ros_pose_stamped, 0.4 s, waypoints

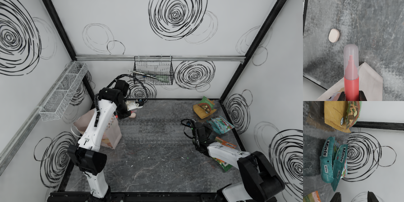R 379 -304 152, 73 -61 -32, 25 -20 95, 31. L 387 207 280, 33 -8 -94, -89 -34 -29, 15. Camera -75 64 892, 67 0 -74, 0 -100 1
right_pose: {position: {x: 0.3791, y: -0.3043, z: 0.1519}, orientation: {x: 0.734, y: 0.348, z: 0.243, w: 0.531}}
right_gripper: {position: 0.0308}
left_pose: {position: {x: 0.3866, y: 0.2067, z: 0.2796}, orientation: {x: -0.803, y: 0.570, z: -0.161, w: 0.066}}
left_gripper: {position: 0.0146}

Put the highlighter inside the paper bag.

right_pose: {position: {x: 0.3791, y: -0.3042, z: 0.1518}, orientation: {x: 0.734, y: 0.348, z: 0.243, w: 0.531}}
right_gripper: {position: 0.0307}
left_pose: {position: {x: 0.3719, y: 0.2992, z: 0.3153}, orientation: {x: -0.802, y: 0.559, z: -0.168, w: 0.128}}
left_gripper: {position: 0.0115}
